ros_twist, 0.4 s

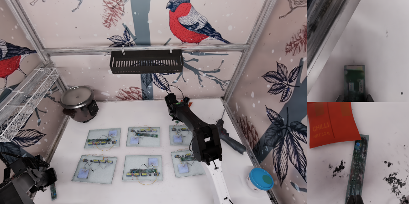R 576 -208 47, 50 -38 -78, -62 -79 -1, 0. L 205 488 15, 35 20 -92, 50 -86 0, 21. Camera -48 -31 807, 70 0 -71, 0 -100 -1

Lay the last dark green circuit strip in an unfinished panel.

right_twist: {linear: {x: 0.004, y: 0.009, z: -0.008}, angular: {x: 0.01, y: 0.05, z: -0.26}}
right_gripper: {position: 0.000}
left_twist: {linear: {x: 0.000, y: 0.000, z: 0.000}, angular: {x: 0.00, y: 0.00, z: 0.00}}
left_gripper: {position: 0.000}
